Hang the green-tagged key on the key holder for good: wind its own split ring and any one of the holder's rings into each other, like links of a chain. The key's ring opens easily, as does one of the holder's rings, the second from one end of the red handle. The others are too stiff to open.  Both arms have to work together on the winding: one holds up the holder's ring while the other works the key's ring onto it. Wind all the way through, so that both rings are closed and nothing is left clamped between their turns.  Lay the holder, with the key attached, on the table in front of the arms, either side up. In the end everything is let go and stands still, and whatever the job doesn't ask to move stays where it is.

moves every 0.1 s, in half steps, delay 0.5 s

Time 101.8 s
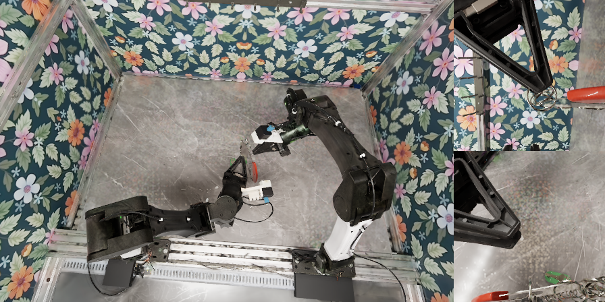C566 R524673324423558474469501595001 L514668318528502596500600498012

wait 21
R504500498 L483506499487494494500
R507500498 L467512496473488488500
R517500499500504500500 L457516495463484485500
R525498498500506500500 L451528495456480484500
R538498495500510500500 L457548498451478490500
R548494493502514501500 L457564498449478496500
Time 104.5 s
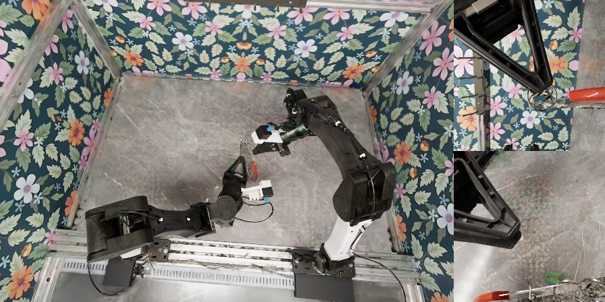C566 R524673323423558474469501595001 L514669318528502596501600497012

R553488490504514501500 L460572500447476497500
R555480491509516502500 L462572502447478497500
R556478495512516502500 L462568507447476494500
R559482495512516502500 L465568510447476494500
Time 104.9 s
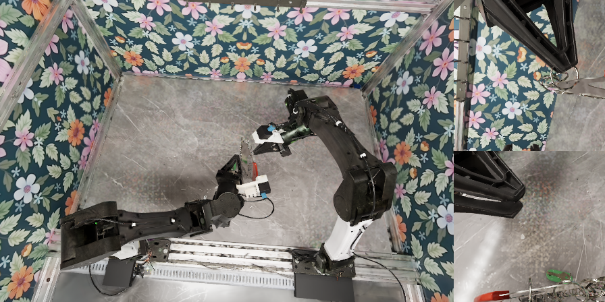C566 R526674324422558475471503596001 L510665317523515596516597480012

R559484495512516502500 L468574513446478493500
R560486494510516501500 L473580514444480495500
R559486492510514501500 L476582513444480495500
R556486493510514501500 L481578513446480493500
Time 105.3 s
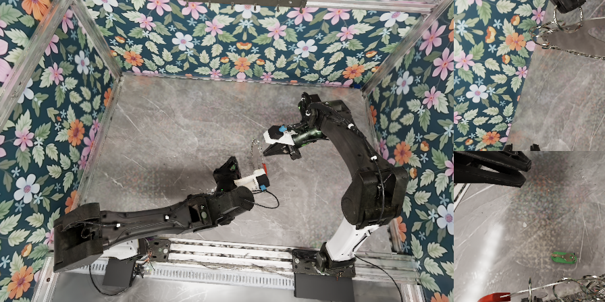C566 R535674323421558481481506598001 L507670318516536592526588461012

R552488489507512501500 L485576511446482493500
R547488485507512501500 L485576511446482493500
R540488484507510501500 L491576511446482493500
R534486484506508500500 L495576509444482492500
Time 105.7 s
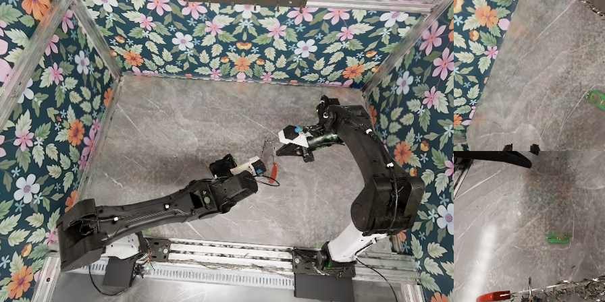C566 R545673323419558490491505600001 L504675322511556582539574445012

R524486487506504500500 L501578508444482492500
R517488486 L504580508444482492500
R510490485 L506586508445482490500
R506490487 L505586507447484492500
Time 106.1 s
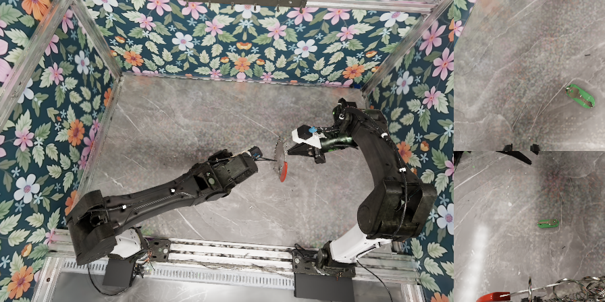C566 R553673324418558498500504600001 L504681326509572568551555435012

R503490487 L500574497457488495500
R502490488 L498566496469494500500
R502490488 L495560493479498503500
R502490488 L496558499483498504500
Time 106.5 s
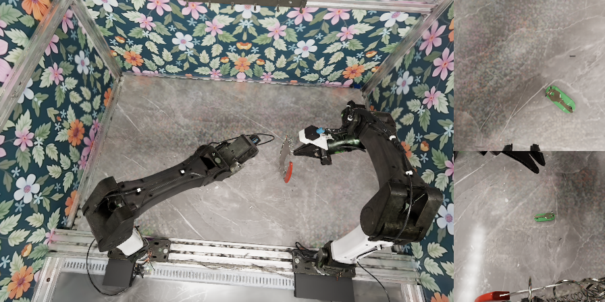C566 R557673323418558500503504600001 L506688330511585551563534430012

R503492490 L495556503486498507500
R502496491 L495552506489498507500
R501500496 L496548507490498505500
L495542509493498505500
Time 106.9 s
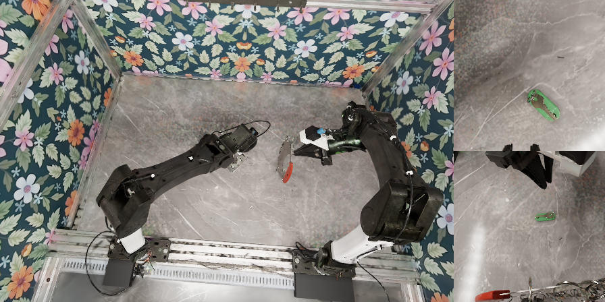C566 R557673323418558500502503600001 L507695331513591538567520429012

L495542512495498503500
L495542509493498505500
L493540505493500505500
L492536504495500506500
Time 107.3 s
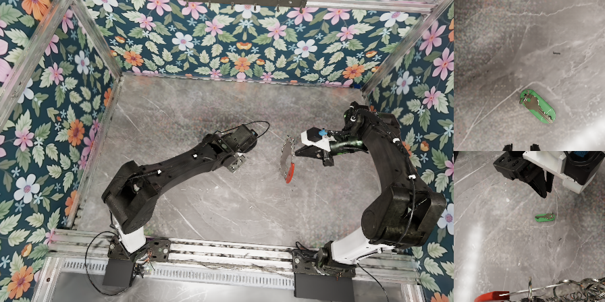C566 R557671322418558501502501600001 L508700332513593535568518428012

L490530502495500506500
L489530501494500508500
L487532500494500508500
L487532500494500508500
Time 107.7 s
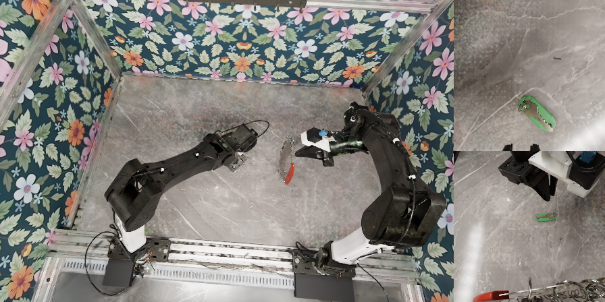C566 R557671322419558501502501600001 L508702333513593534568516429012

L488528498495500506500
L491518498496500505500
L495510496
L495506496
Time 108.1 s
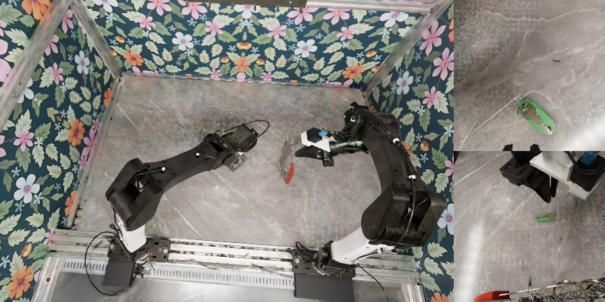C566 R557671322419558501502501600001 L508702333514593534568516429012

L495506496
L495506496
L495506496
L495506496
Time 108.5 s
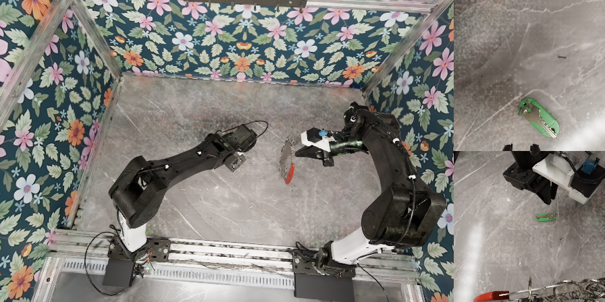C566 R557671322419558501502501600001 L508705333512594533569516429012

L497504497
L497504497
hold
hold
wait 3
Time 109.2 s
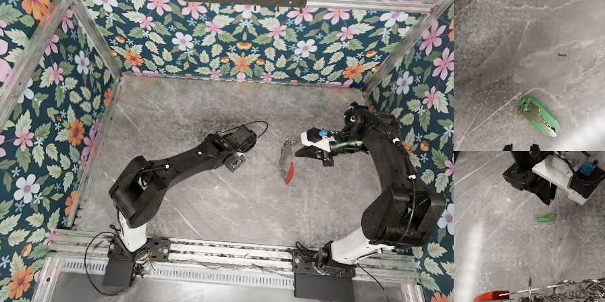C566 R557671322419558501502501600001 L507705333511594532568516429012

L483498499506512492500
L467498498513524485500
L460490500521534476500
L481458516531540463500
L511442527539546454500
L524442528540548453500
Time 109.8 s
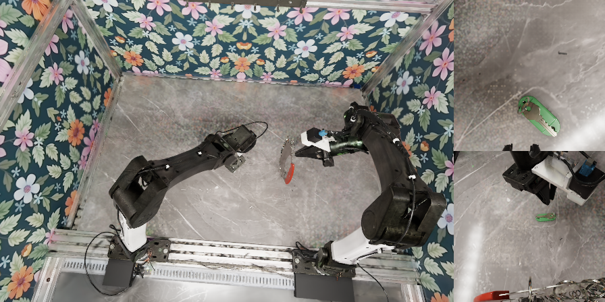C566 R557671322419558501502501600001 L506707333511594532568516428012

L528452526539550454500
L529454522538550456500
L533452523538552456500
L536448520540552456500
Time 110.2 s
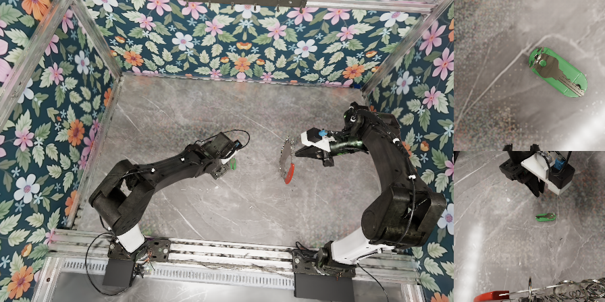C566 R557671322419558501502501600001 L494712329522592532558514420012

L538448520542552454500
L540450515542552454500
L544454516535544462500
L545464515529534469500
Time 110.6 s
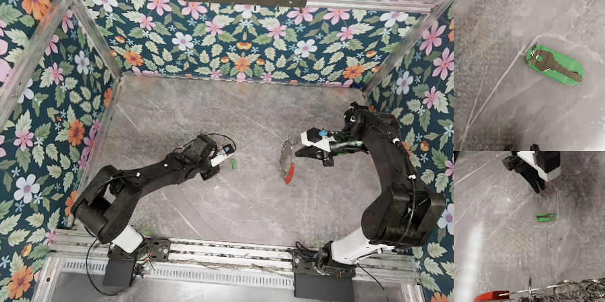C566 R557671322419558501502501600001 L492714330543584533543513411012

L545474512522526477500
L538480511520522480500
L532484512517518483500
L526482509516514485500
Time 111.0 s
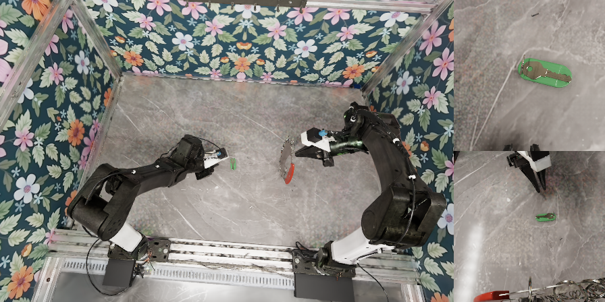C566 R557671322419558501502501600001 L493713332563571532528519406012

L521476510513510488500
L516474509512508489500
L515476507509506489500
L513478506508504491500
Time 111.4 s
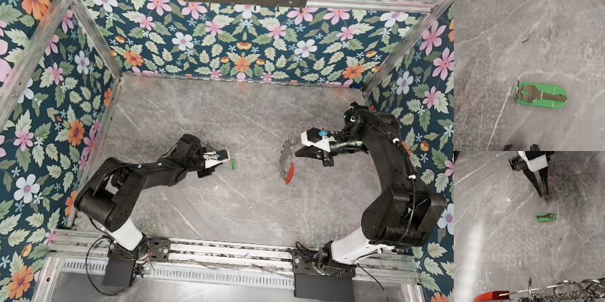C566 R557671322419558501502501600001 L497714332571564529519522404012

L512480505506504492500
L509484505505504494500
L506488502
L505492504
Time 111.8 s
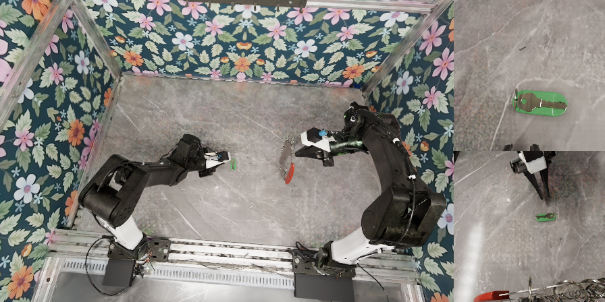C566 R557671322419558501502501600001 L499713333573562529517524405012

L503494503
L502496504
L500496503
L500496503
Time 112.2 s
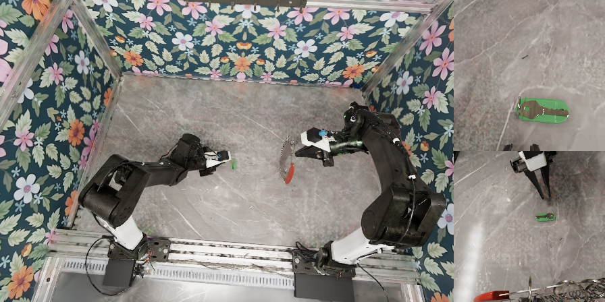C566 R557671322419558501502501600001 L500711333575559529517526405012

L500498503
L500496503
L500496503
hold
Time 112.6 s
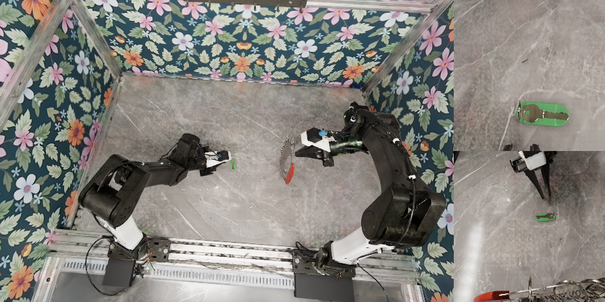C566 R557671322419558501502501600001 L500711333576558529516526405012

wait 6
L509510505
L519518511
L519520511
L522526508
L522524505
L526522506
L522518505
L519516506
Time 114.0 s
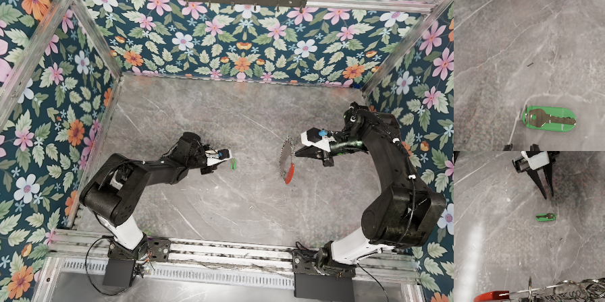C566 R557671322419558501502501600001 L501711336576558530516527405012

L517516504
L519516506
L517518504
L516516503
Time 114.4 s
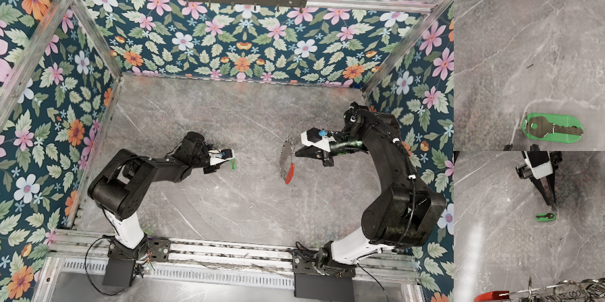C566 R557671322419558501502501600001 L504714336576559529515527405012

L513516503
L512514502
L510514501
L508512499
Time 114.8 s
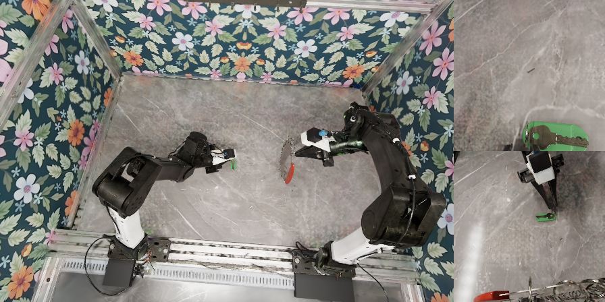C566 R557671322419558501502501600001 L506715337576559529516527405012

L508512499
L508512499
L508512499
L505510497
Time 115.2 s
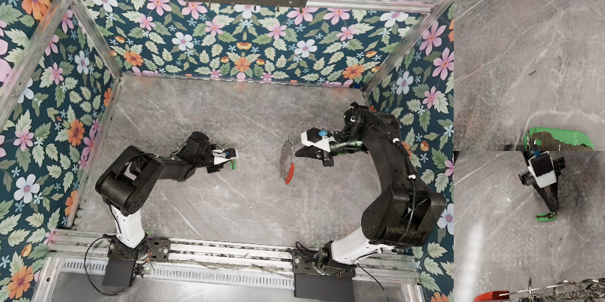C566 R557671322419558501502501600001 L506716338576558529516527405012

L503504500
hold
hold
hold
hold
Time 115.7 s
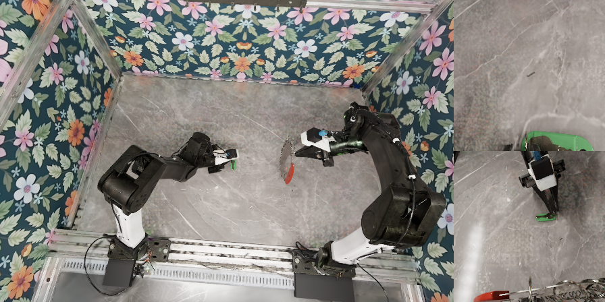C566 R557671322419558501502501600001 L507717337575559529516527405012

L500502497
L500502497500500500495
L500502497499500502495
hold
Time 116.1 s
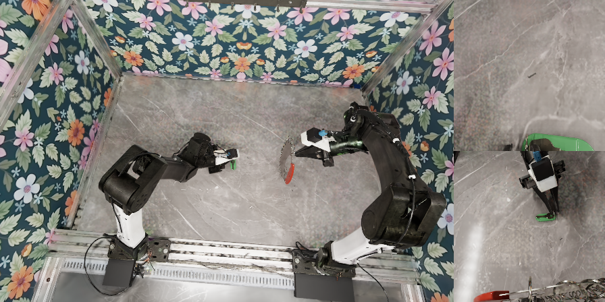C566 R557671322419558501502501600001 L508717338575558530517527405012

hold
L497504497
L498502499
L497502497
L498504496
L498504496
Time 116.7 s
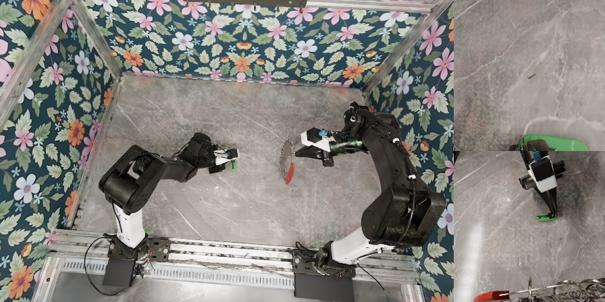C566 R557671322419558501502501600001 L508717338575559530517527405005

L498502496
L498504496
L498502496
L498502496
L498502496
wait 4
L498500499500500500495
L498500499501500498495
hold
hold
hold
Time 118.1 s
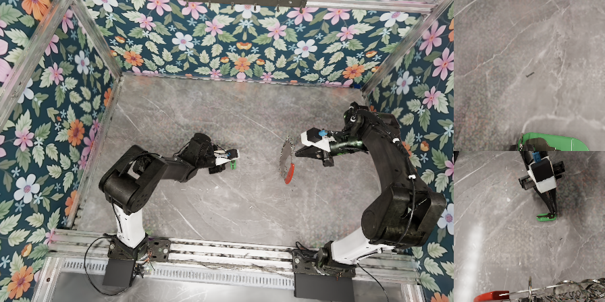C566 R557671322419558501502501600001 L508717337575559530517527405005

L500500500500500500507
hold
hold
hold
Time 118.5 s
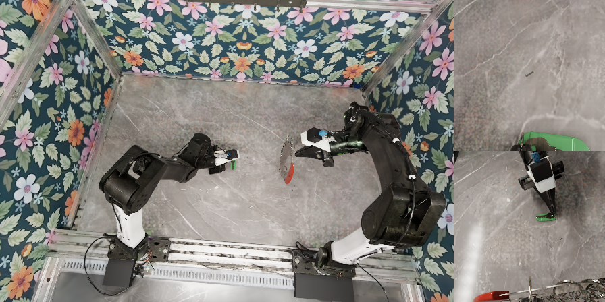C566 R557671322419558501502501600001 L508717337575559530517527405003

R496500499 L490472497503498500500
R492500501 L481444492507496501500
R493500499 L482442493507496501500
R486498501 L483422499514494499500
R476498501499500502500 L480422496514492499500
R462496502500498500500 L472424487523486501500
R455494501502496501500 L470418485533482502500
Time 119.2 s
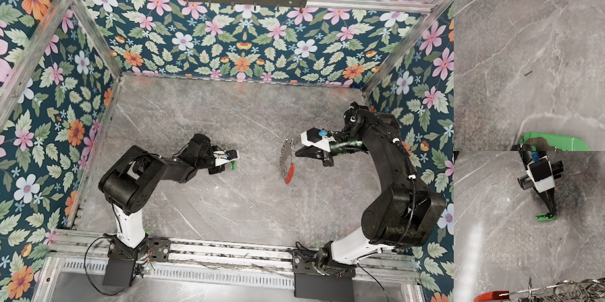C566 R557672322419558501502501600001 L506716335574560530517526405003

R448492503 L472420487541476501500
R445490503502496501500 L474420491547474500500
R441486505 L473414495551472499500
R440482506506498502500 L473408498554470498500
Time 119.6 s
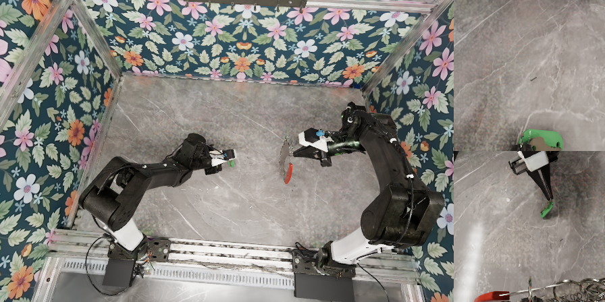C566 R554673322419558499501502600001 L503705334574557537521533408003

R438482508506498502500 L474402499556470495500
R438480508506498502500 L477402499558468497500
R440480509506498502500 L480402499558468497500
R441480510506498502500 L483398499558466497500
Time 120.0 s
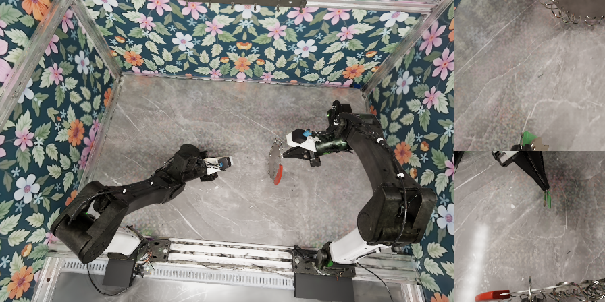C566 R546674322419559495496504600001 L498697327568551552527548417003

R448480511506498502500 L500390497556466495500
R453482515506498502500 L512386495555466494500
R467482517507500504500 L510402501543470492500
R470484519509502502500 L518410510539468491500
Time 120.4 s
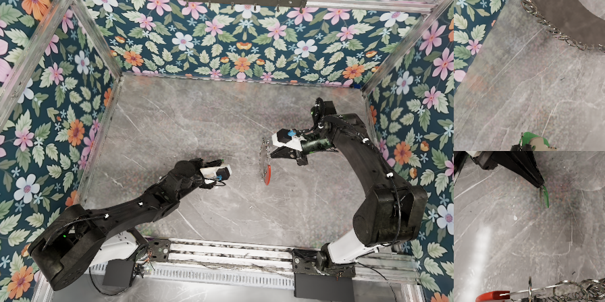C566 R536675321419559491492504600001 L496687322562538568534566433003

R473484519509502502500 L527420515537470490500
R473486516507500501500 L534424516535472490500
R479486516507500501500 L531430516529480488500
R486488517507502501500 L524432521523482485500
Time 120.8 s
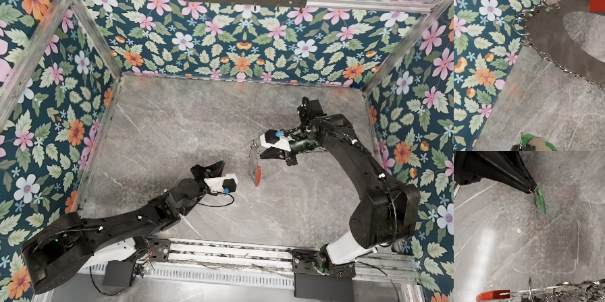C566 R529674321420558489489505599001 L500677317556522580537580452003

R490486518507502501500 L523438522517486483500
R491486516507502501500 L524448518514490486500
R491486516507500501500 L521456515510492488500
R491486516507500501500 L521460512509494489500
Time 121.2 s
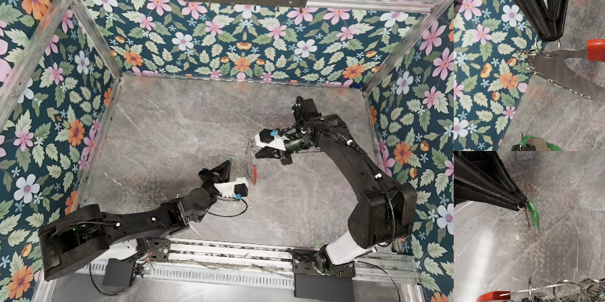C566 R525674321419558488489505599001 L505674317548513586538586466003

R491486516509500502500 L522462511509494489500
R494488510507500501500 L524462512509496489500
R495492506 L519464511509496489500
R496494505 L513464509509496489500
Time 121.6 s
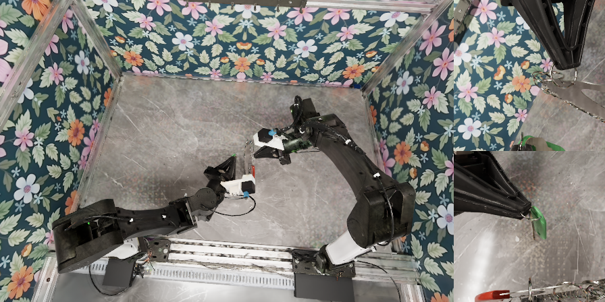C566 R525674321419558488489505599001 L508671319545508589541587471003

R499496502 L509464508506496490500
L508466506506496490500
L508466506506496490500
L508468506506496490500
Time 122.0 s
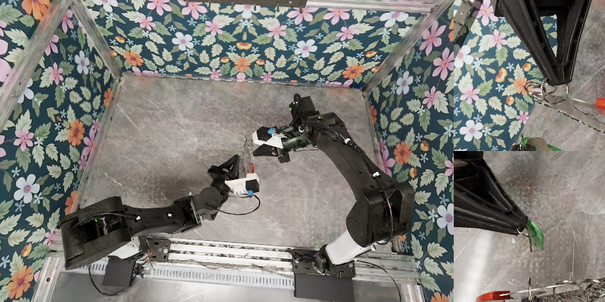C566 R524673323419558489489503599001 L511670320545507589541587472003

L506472505505498491500
L503482503504498495500
L502494501
hold
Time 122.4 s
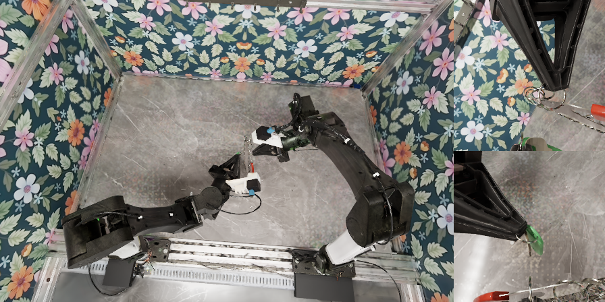C566 R524673323419558490489502599001 L511669320544505590543587474003

hold
hold
hold
hold
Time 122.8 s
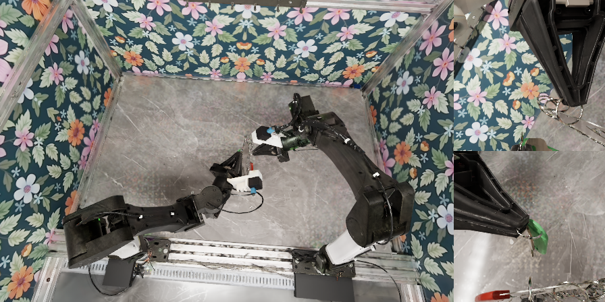C566 R524673323419558490489502599001 L512666321543502590546586476003

hold
hold
hold
hold
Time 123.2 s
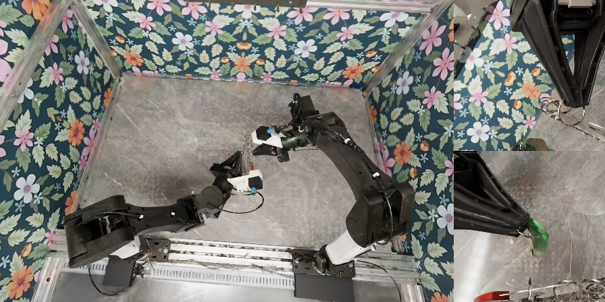C566 R524673323419558490489502599001 L512666321543502590546586476003

hold
hold
hold
hold
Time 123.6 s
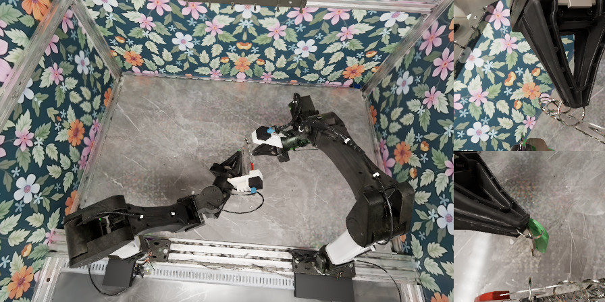C566 R524673323419558490489502599001 L512666321543502590546586476003

hold
hold
hold
hold
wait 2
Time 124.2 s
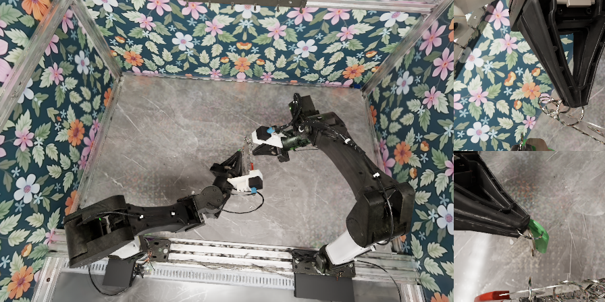C566 R524673323419558490489502599001 L512666321543502590546586476003

hold
L500502500507502514500
L502502501514504527500
L502502501519504537500
L502504501522506542500
L502504501524506546500
L502504501525506548500
L497506503525506548500
L496506505525506548500
